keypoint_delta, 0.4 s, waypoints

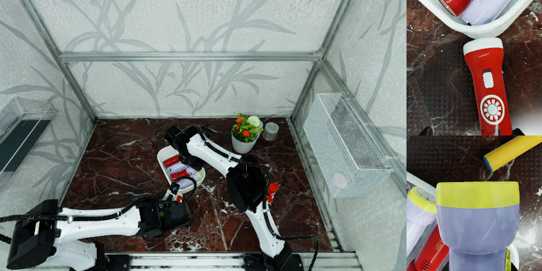R -32 763 479, 17 95 26, 87 -2 -49, 36. L -141 789 293, -2 82 58, 94 22 -28, 60. Camera 880, 0 77 64, 100 1 0

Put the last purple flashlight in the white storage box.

R482505509496501480438503530 L513516466513472538498481522
